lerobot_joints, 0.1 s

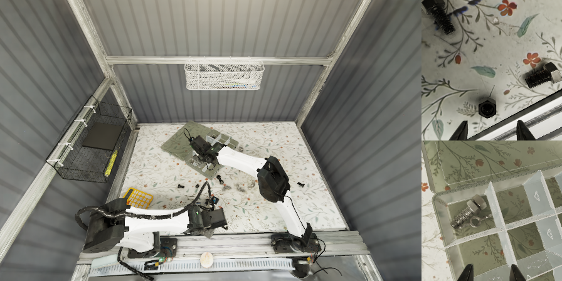R joints 49 131 112 -39 15 7, 399 101 103, 52 22 -83, 58 -80 14, 31. L joints -79 77 40 -42 -11 -47, 78 79 55, 23 -14 -96, -51 -86 1, 43. Camera -118 68 880, 63 -2 -77, -3 -100 0
{"right_j1.pos": 49.5, "right_j2.pos": 131.1, "right_j3.pos": 111.5, "right_j4.pos": -38.5, "right_j5.pos": 14.7, "right_j6.pos": 7.1, "right_grip.pos": 33, "left_j1.pos": -78.6, "left_j2.pos": 76.9, "left_j3.pos": 40.1, "left_j4.pos": -42.1, "left_j5.pos": -11.5, "left_j6.pos": -47.3, "left_grip.pos": 46}

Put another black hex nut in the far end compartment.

{"right_j1.pos": 48.5, "right_j2.pos": 122.1, "right_j3.pos": 101.8, "right_j4.pos": -33.7, "right_j5.pos": 16.6, "right_j6.pos": 10.2, "right_grip.pos": 40, "left_j1.pos": -78.5, "left_j2.pos": 77.3, "left_j3.pos": 39.7, "left_j4.pos": -43.5, "left_j5.pos": -11.4, "left_j6.pos": -47.3, "left_grip.pos": 44}
